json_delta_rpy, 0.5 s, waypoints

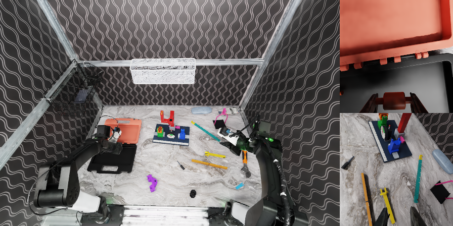R 298 -287 224, 52 54 -66, 84 -47 27, 29. L 334 309 63, 40 -7 -92, -17 -99 0, 43. Camera -82 -44 870, 66 4 -75, 3 -100 -3

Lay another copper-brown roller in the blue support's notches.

{"right": {"position": {"x": -0.2, "y": 0.2, "z": 0.2}, "rotation": {"roll": 0.0, "pitch": 0.1, "yaw": 0.0}, "grip": 0.30}, "left": {"position": {"x": -54.8, "y": -169.8, "z": 10.5}, "rotation": {"roll": -0.1, "pitch": -2.4, "yaw": -35.4}, "grip": 0.00}}
